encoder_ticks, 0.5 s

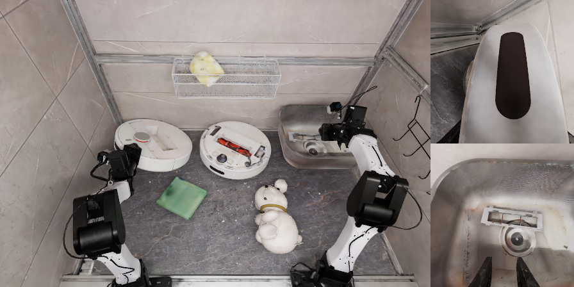R joints -17 109 96 -29 -13 -12, 525 -424 222, 75 1 -66, 1 -100 -1, 28. L joints 12 98 48 27 6 -65, 479 390 153, 92 9 -39, 40 -33 86, 77. Camera -131 74 926, 65 -3 -76, -4 -100 1
1857,3293,3140,1717,1901,1916,28,2189,3165,2595,2351,2116,1308,77

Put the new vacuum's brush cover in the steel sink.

1934,3230,3080,1715,1911,1927,28,2210,3080,2768,2091,2121,1636,39
